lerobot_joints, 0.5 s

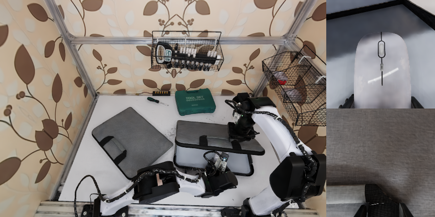R joints 6 93 87 -83 0 13, 285 -273 177, 0 0 -100, -12 -99 0, 36. L joints -78 137 87 9 -44 -29, 234 -224 30, 80 -38 -47, -45 -89 -3, 57. Camera -100 30 853, 64 4 -76, 3 -100 -2
{"right_j1.pos": 5.9, "right_j2.pos": 93.4, "right_j3.pos": 86.6, "right_j4.pos": -83.0, "right_j5.pos": 0.3, "right_j6.pos": 13.1, "right_grip.pos": 39, "left_j1.pos": -78.4, "left_j2.pos": 137.2, "left_j3.pos": 87.3, "left_j4.pos": 9.2, "left_j5.pos": -44.4, "left_j6.pos": -29.0, "left_grip.pos": 61}

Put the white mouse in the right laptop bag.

{"right_j1.pos": 5.7, "right_j2.pos": 93.4, "right_j3.pos": 86.5, "right_j4.pos": -83.8, "right_j5.pos": 0.2, "right_j6.pos": 12.7, "right_grip.pos": 0, "left_j1.pos": -77.1, "left_j2.pos": 138.4, "left_j3.pos": 93.8, "left_j4.pos": -3.8, "left_j5.pos": -38.8, "left_j6.pos": -33.7, "left_grip.pos": 55}
